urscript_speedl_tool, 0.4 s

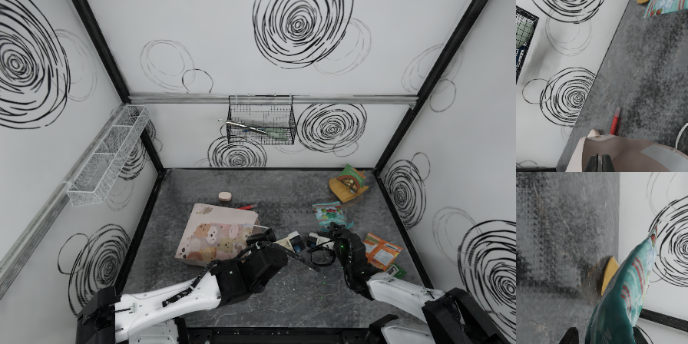R 287 776 416, -3 40 92, 2 -92 40, 34. L 39 640 329, 25 38 89, 42 79 -45, 3. Camera 892, 0 74 67, 100 -1 0

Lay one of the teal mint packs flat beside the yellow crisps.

speedl(in_tool([-0.090, 0.024, 0.057, 0.04, -0.69, 0.27]), a=5) # right
rq_move(170) # right
speedl(in_tool([0.000, 0.000, 0.000, 0.00, 0.00, 0.00]), a=5) # left
rq_move(255) # left
